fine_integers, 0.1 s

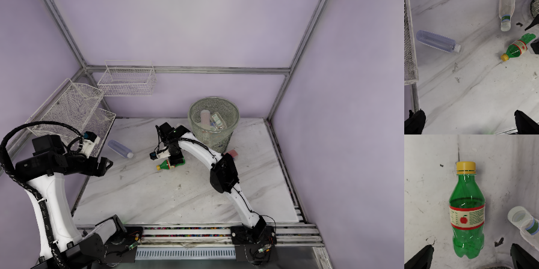R 349 91 113, 14 25 -96, 91 36 22, 83. L 215 344 294, 57 -14 -81, -24 -97 0, 92. Camera -122 -56 880, 63 -2 -77, -1 -100 2
34919,9064,11263,-17103,-25738,-4451,8336,21545,34408,29365,28942,-3483,9460,9242

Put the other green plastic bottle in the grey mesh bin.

35691,11269,5841,-17092,-25757,-5025,8364,21539,34384,29360,28935,-3488,9457,9275
